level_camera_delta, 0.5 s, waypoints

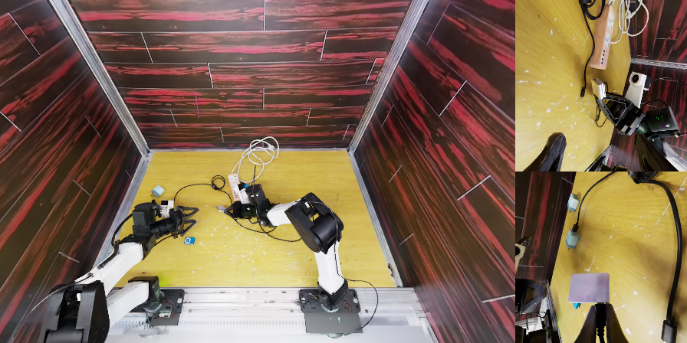R -134 823 450, -86 47 21, 52 80 30, 10. L -255 766 398, 70 42 58, 31 -91 28, 67. Camera 891, -1 78 63, 100 1 0

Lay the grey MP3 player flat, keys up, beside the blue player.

R493456503464515539490 L524491527500494475501
